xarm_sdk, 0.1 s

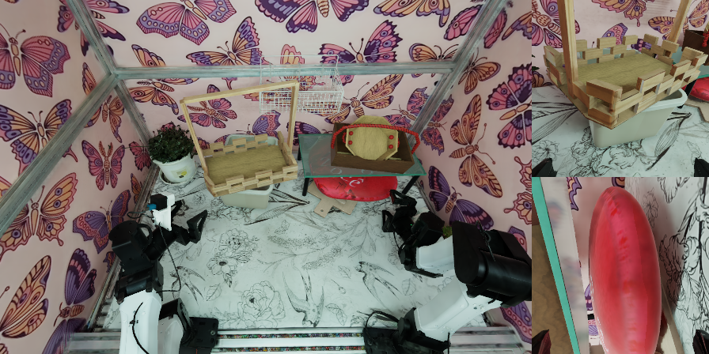R 407 -348 89, 97 10 -23, -23 -1 -97, 90. L 269 292 220, 90 -41 -17, -39 -91 15, 91. Camera -76 55 800, 63 4 -77, 5 -100 -1
right.set_servo_cartesian([407.2, -348.2, 88.8, -103.4, 0.8, -84.2])
right.set_gripper_position(845)
left.set_servo_cartesian([269.3, 291.7, 219.7, 137.8, -76.9, 18.4])
left.set_gripper_position(850)

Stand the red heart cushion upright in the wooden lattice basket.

right.set_servo_cartesian([417.3, -347.2, 86.8, -103.5, 0.5, -84.6])
left.set_servo_cartesian([269.3, 292.1, 219.5, 137.7, -76.8, 18.6])
